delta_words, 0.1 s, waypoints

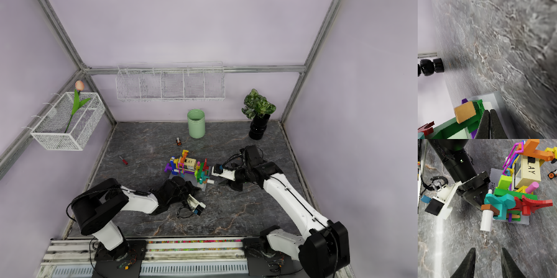R 57 702 346, -68 71 17, 12 -13 98, 32. L -48 842 362, 68 58 45, -45 81 -37, 0. Camera 878, 0 77 63, 100 0 0

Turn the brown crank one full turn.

R left 8 down 2 near 4 tipnear 4 cw 4 tipleft 15 open 1 L right 4 up 2 away 12 tipaway 3 ccw 2 tipleft 1
